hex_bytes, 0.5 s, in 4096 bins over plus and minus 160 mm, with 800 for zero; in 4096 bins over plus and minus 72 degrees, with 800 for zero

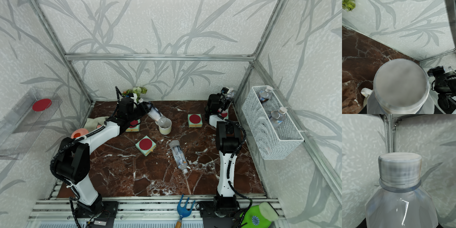R 381 703 719, 79 1 62, 62 -2 -78, 53. L -128 675 605, 52 38 77, 65 -75 -7, 52. Camera 896, 1 77 63, 100 -1 0

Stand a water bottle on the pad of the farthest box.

7078017EC7F9808806DEEA8943A6DF96491FB8FDFC
